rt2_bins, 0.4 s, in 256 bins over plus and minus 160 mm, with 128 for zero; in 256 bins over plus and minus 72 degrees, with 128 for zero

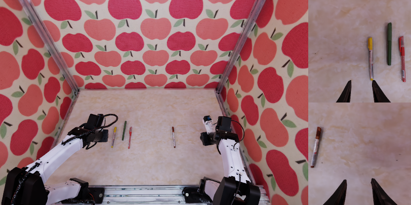R 265 -344 108, 47 9 -88, 17 -99 -1, 44. L 287 241 102, 47 0 -88, -1 -100 -1, 37. Camera -117 -56 886, 64 0 -77, -1 -100 -1

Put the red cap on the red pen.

0 128 128 128 128 128 128 132 122 193 131 127 126 123 135
